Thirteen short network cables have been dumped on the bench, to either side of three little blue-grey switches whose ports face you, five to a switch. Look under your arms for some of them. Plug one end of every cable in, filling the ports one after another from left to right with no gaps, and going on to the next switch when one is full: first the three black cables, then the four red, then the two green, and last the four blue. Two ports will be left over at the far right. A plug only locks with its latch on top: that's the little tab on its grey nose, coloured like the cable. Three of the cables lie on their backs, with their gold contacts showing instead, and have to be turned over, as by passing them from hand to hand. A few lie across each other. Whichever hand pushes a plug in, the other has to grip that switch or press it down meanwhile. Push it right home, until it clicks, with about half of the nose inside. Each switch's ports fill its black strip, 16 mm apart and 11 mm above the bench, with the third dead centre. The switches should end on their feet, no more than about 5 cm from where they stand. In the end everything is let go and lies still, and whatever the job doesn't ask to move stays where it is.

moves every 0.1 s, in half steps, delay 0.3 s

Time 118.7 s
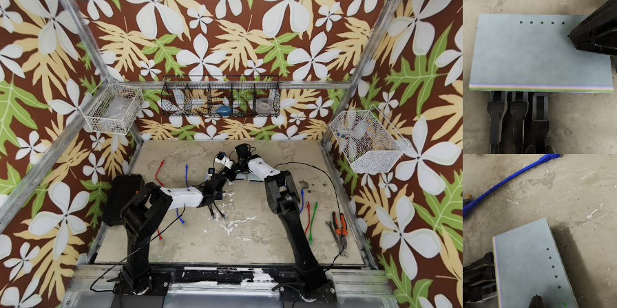C549 R481714394420560507527525593000 L475718375501578563600500499005

R509540492490504492500
R509540492490504492500 L499500503
R509540492490502492500
R509538492490502492500
R508538493490502492500 L501500502
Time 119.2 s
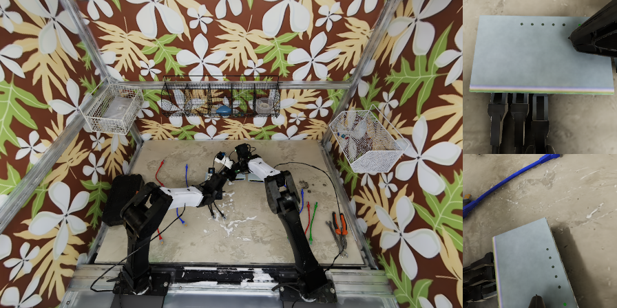C549 R481714394420560507527526593000 L474718376501577563600500499005

R510546489489502490500 L500500504
R513556487486504488500 L500500504
R513558487486504488500 L500500507
R513560487486504488500 L498500508
R513558487487504487500 L496500509
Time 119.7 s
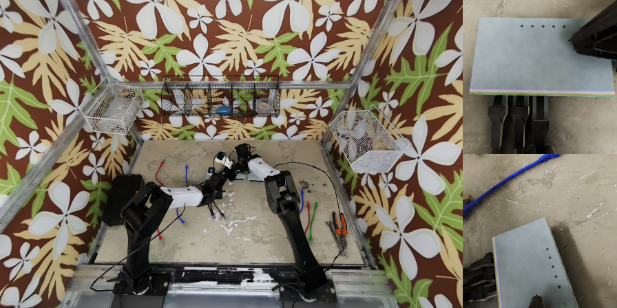C549 R481714394420560507527526593000 L474718376501578563600500499005

R513558487487504487500 L496500509
R513558487488504488500 L496494516504498500495
R513558487488504488500 L497486523508496498495
R513558487487504487500 L499480526511496496495
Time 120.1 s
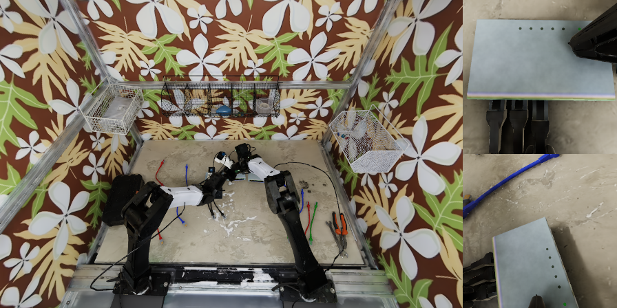C549 R481714394420560506527526593000 L474719377501578563600499498005

R513558487487504487500 L500474531515494493495
R513558487488504488500 L500474528515494493495
R513558487488504488500 L500474528513494495495
R513560487487504487500 L500476528513494495495
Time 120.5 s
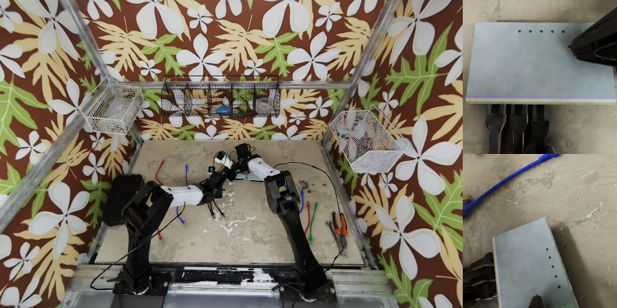C549 R481714394420560506527526593000 L474719377502578563600500498005

R513558487488504488500 L500474528513494495495
R512550488489502490500 L502480522511496496495
R508544490492502491500 L501482518510496497495
R508538493493502492500 L504486514508496498495
